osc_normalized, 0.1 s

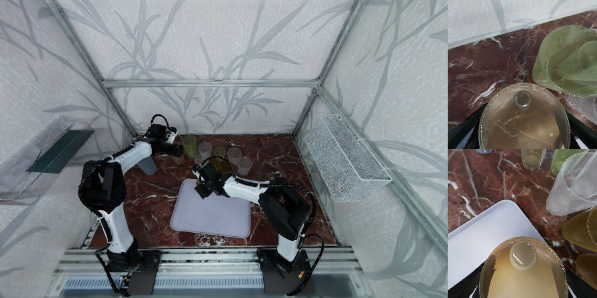R 314 39 74, 39 44 -81, 74 -67 0, 82. L 515 221 114, 55 -17 -82, -29 -96 0, 95. Camera -48 -59 799, 64 0 -77, 0 -100 0

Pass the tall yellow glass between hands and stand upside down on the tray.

[-0.004, -0.007, -0.008, -0.005, 0.000, -0.001, -1.00, 0.000, 0.000, 0.000, 0.000, 0.000, 0.000, -0.44]
